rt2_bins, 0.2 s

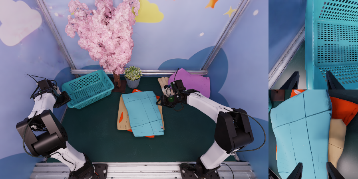R 377 -124 109, 26 51 -82, 9 -86 -51, 44. L 387 522 133, 50 13 -86, 54 -82 19, 50. Camera -53 66 793, 63 -1 -77, 0 -100 1

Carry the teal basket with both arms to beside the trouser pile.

0 126 125 151 128 127 128 108 128 128 117 128 128 128 112
